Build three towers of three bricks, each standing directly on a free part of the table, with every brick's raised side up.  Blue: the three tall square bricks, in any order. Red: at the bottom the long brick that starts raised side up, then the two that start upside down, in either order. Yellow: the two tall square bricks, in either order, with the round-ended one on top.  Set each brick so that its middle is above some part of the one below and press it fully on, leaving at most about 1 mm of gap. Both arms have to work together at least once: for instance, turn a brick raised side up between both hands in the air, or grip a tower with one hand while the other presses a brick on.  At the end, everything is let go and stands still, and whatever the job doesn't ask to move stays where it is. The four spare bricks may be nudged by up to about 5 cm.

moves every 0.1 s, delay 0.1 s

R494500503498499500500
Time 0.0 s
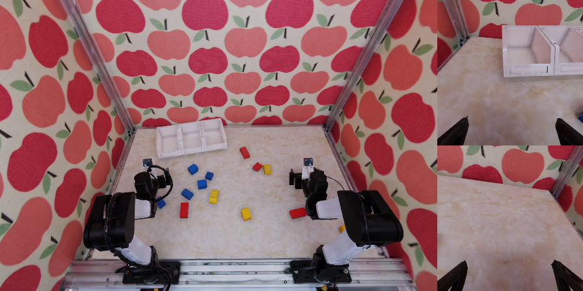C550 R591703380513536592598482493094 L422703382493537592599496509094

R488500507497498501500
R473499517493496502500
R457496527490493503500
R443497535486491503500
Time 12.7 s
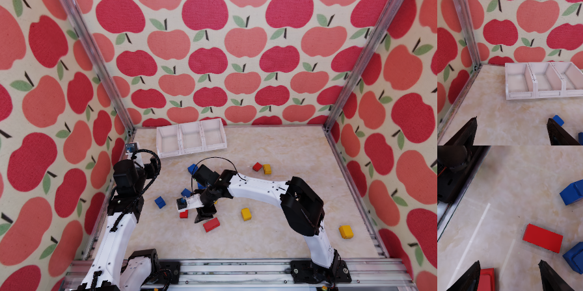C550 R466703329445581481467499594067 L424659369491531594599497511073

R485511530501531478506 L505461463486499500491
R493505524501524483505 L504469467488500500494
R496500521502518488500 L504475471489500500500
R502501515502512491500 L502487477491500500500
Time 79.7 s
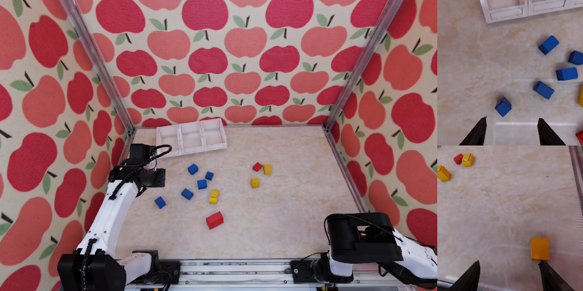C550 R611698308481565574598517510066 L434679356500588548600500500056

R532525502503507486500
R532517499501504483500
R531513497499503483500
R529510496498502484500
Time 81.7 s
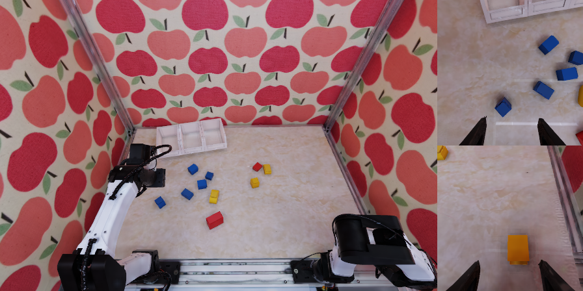C550 R619706309495564577600505503066 L434679356500588548600500500056

R498522511
R500527514
R504527513
R508524511
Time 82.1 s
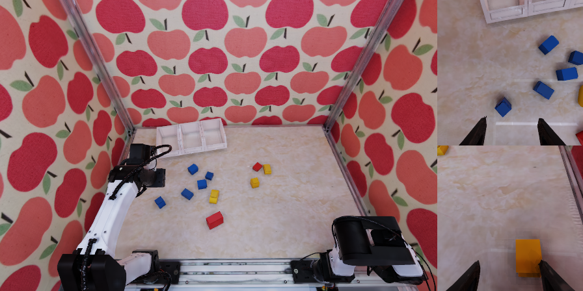C550 R616713313492563578600506505066 L434679356500588548600500500056

R509520506
R504521501496501500500
R499520496493500503500
R497515496494500503500
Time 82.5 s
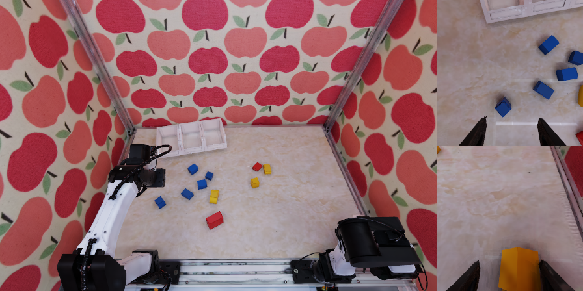C550 R617717316495561579600505503066 L434679356500588548600500500056

R502508496495499500500
R501506497496499500500
R500505497496499500500
R500505498497499500500
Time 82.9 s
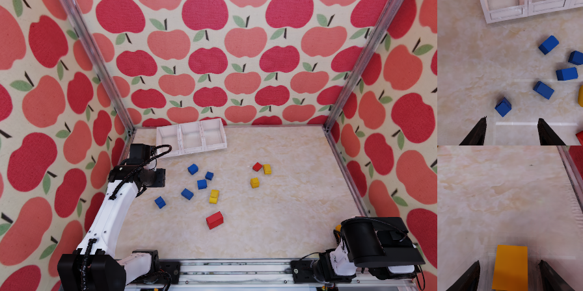C550 R618718315495562578600505503066 L434679356500588548600500500056

R500504498
R501503499
hold
hold
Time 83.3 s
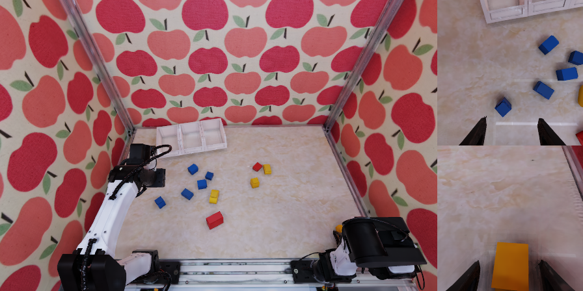C550 R618719315494563577600505503066 L434679356500588548600500500056

hold
hold
R500499500500500500460
R500499500500500500460
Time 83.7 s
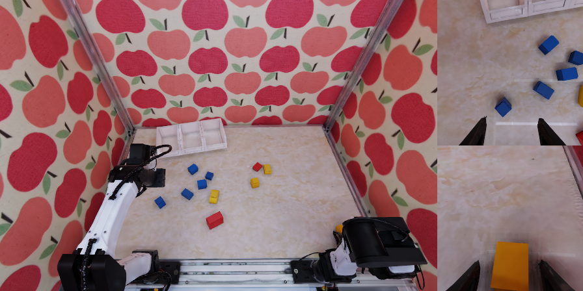C550 R618719315494564577600505503048 L434679356500588548600500500056

R500499500500500500471
R500499500500500500487
R500499500500500500488
R500499500500500500488
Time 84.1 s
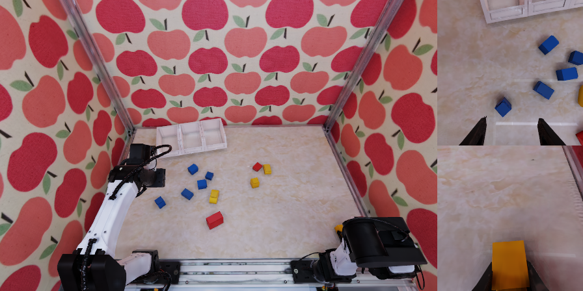C550 R618719315494563577600505503032 L434679356500588548600500500056

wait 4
R501493500
R501486500
R494472505499500503490
R485462510499501508490
R467464519496503522490
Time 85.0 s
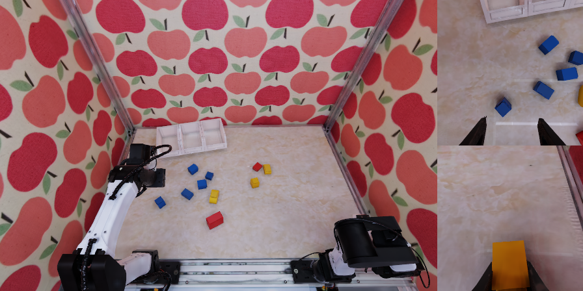C550 R618713316495565576600503504032 L434679356500588548600500500056

R454471525493506537490
R444483529487509547490
R445488529482513550490
R449489530476516546490
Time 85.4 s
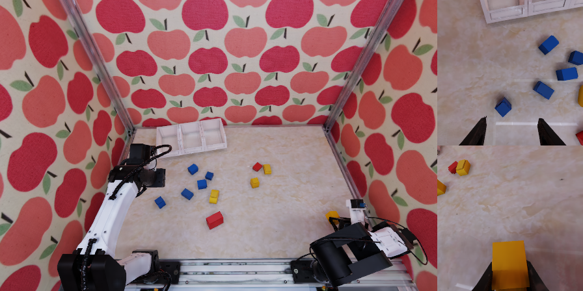C550 R601704326469566569593537507032 L434679356500588548600500500056

R454489532472518543490
R458489535469520538490
R460489539466521534490
R461490542463522529490
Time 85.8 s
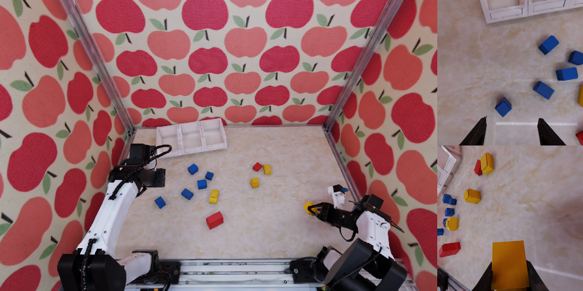C550 R584702332447568551574566487032 L434679356500588548600500500056

R461489545462522526490
R460489546461522521490
R458489547460521517490
R455489546459520512490
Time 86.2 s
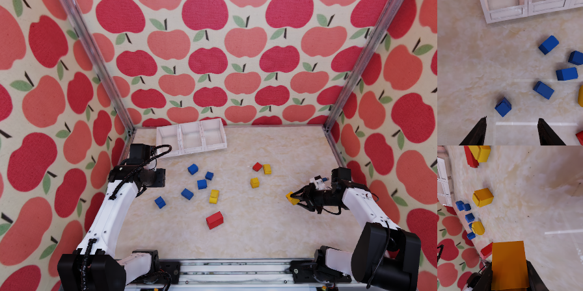C550 R566699345434570525550567445032 L434679356500588548600500500056

R453490545458520509490
R452492542456520504490
R451494538454520501490
R453499534455519496490
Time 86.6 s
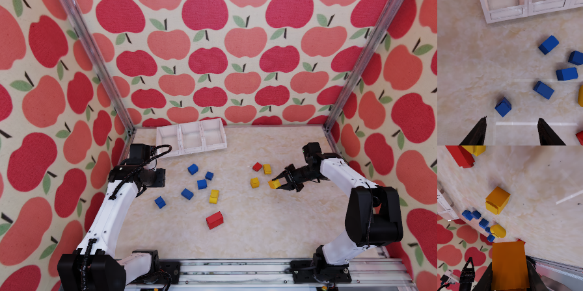C550 R550695358431572507539545420032 L434679356500588548600500500056

R456502529457518493490
R466509520462516491490
R474514514467514490490
R488518504477510492490
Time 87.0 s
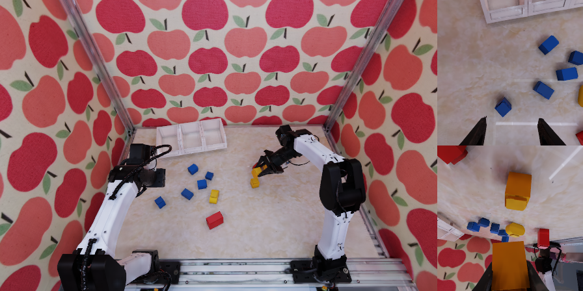C550 R534695370435574486528506404032 L434679356500588548600500500056

R496519500485507495490
R501515497492504497490
R502511500496503498490
R502511500497501498490
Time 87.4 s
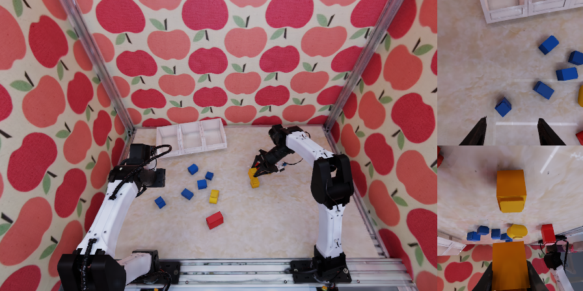C550 R532697370436575481523495403032 L434679356500588548600500500056

R502511500498501498490
R502511500
R501511500
R501510500
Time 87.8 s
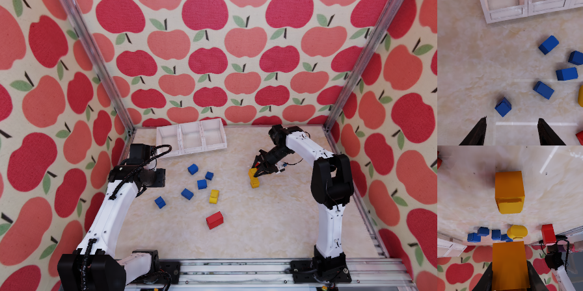C550 R532698370437575481522494403032 L434679356500588548600500500056

R500508501
R500505502
R500502502
hold
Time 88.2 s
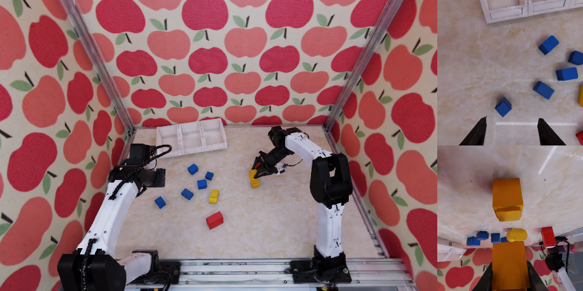C550 R533700370437576480522493403032 L434679356500588548600500500056

hold
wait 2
R502502500
R504505499
R508510499500499500490
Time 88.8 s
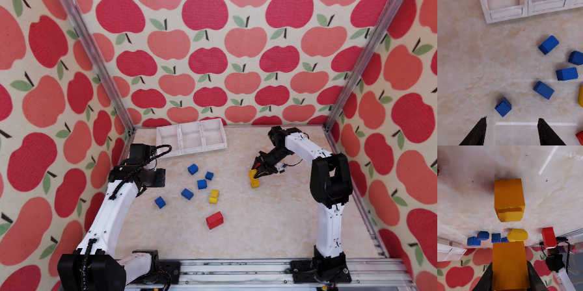C550 R533700370437576480522493403032 L434679356500588548600500500056

R510513500501498499490
R509513502502498499490
R509512503
R508509503
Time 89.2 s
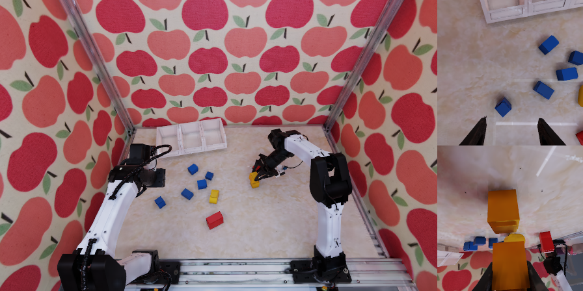C550 R534704369439576479523491403032 L434679356500588548600500500056

R506506504
R504503504
R504501503
R504501503
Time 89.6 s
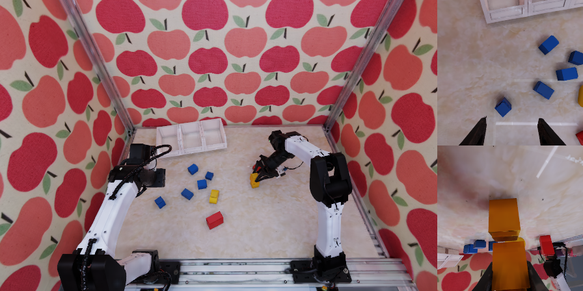C550 R534706369439576479523492403032 L434679356500588548600500500056

R504500502
R504500502
R503500502
R502500501
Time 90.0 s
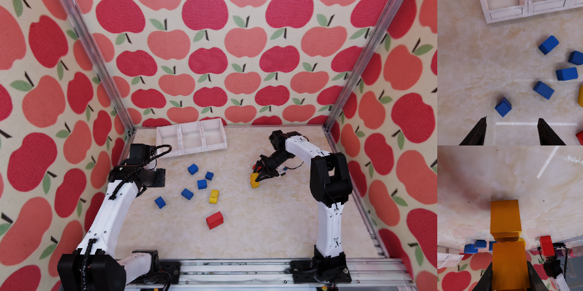C550 R535706370439576480523493403032 L434679356500588548600500500056

hold
hold
hold
R501500501
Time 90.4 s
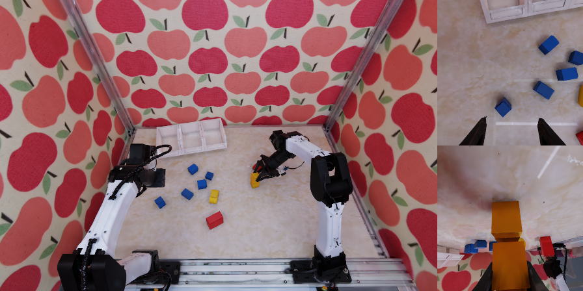C550 R535706370439576480524493403032 L434679356500588548600500500056

R502500501
R503500501
R502499501
hold
hold
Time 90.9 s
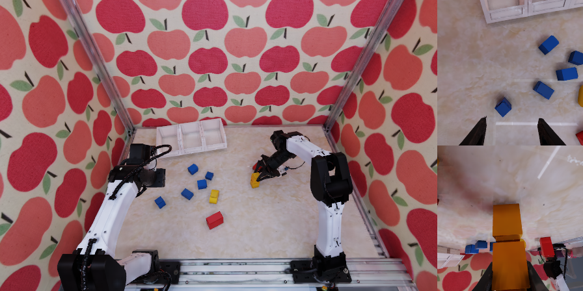C550 R536706370439576480524493403032 L434679356500588548600500500056

hold
hold
hold
hold
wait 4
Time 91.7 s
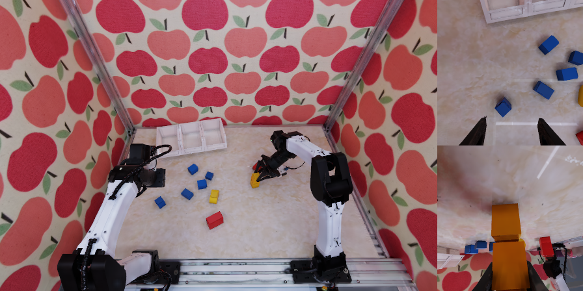C550 R536706370439576479524493403032 L434679356500588548600500500056

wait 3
R500501501
R500502501
R500504501
R500506501
R500507501
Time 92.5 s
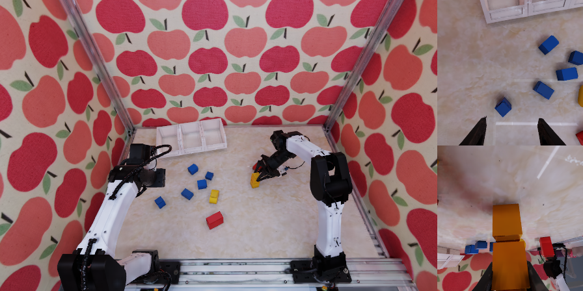C550 R536706370439576479524493403032 L434679356500588548600500500056

R500508501
R500508501500503500490
R500510500498505499490
R503514499500501498490
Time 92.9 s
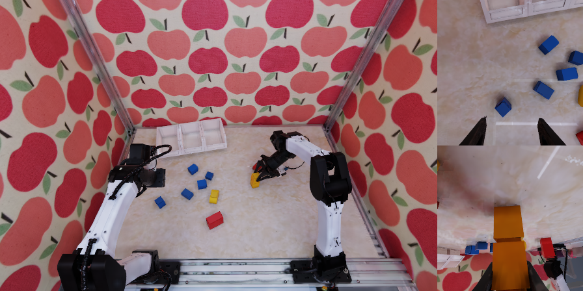C550 R536707370438576480523492403032 L434679356500588548600500500056

R505517498503496496490
R507519498505493495490
R507519498504494495490
R509522498501498493490
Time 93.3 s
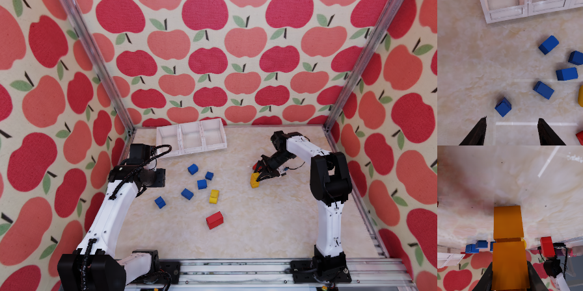C550 R536707370437575479525494403032 L434679356500588548600500500056

R511524498498502491490
R512527498496504489490
R514529497494506487490
R513529497495505487490
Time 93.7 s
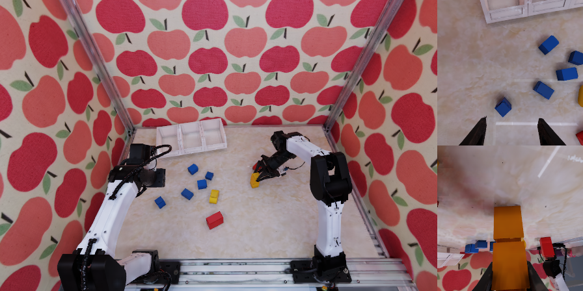C550 R536707370437575480523493403031 L434679356500588548600500500056

R513529497498500489490
R512527496502495491490
R512525496501496492490
R511525496499498491490
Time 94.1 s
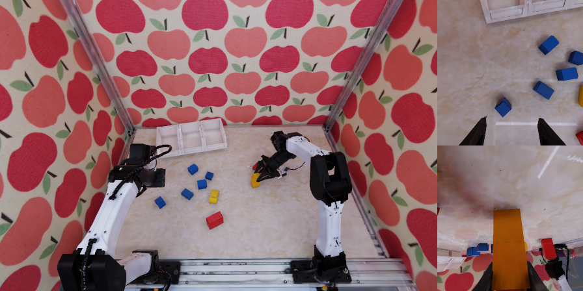C550 R537708371439576480523492403031 L434679356500588548600500500056

R511525496498499491490
R511525496498499491490
R511525496498499491490
R511525496498499491490
R511525496498499491490
R511525496498499491490
R511525496498499491490
R510525496498499491490
R508518497499500494490
R505511498499501496490
R502505499499501499490
R499499500499502501490
R499499499500502501525
R500500499500502501525
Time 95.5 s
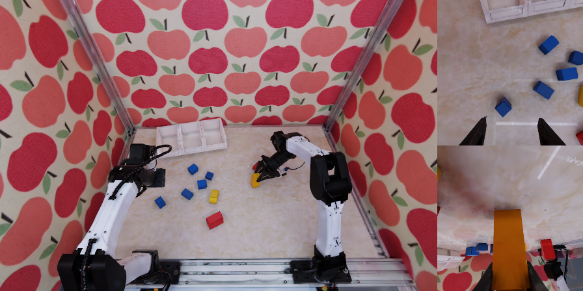C550 R537708371439576480523493403038 L434679356500588548600500500056

R500500499500501501518
hold
hold
hold
hold
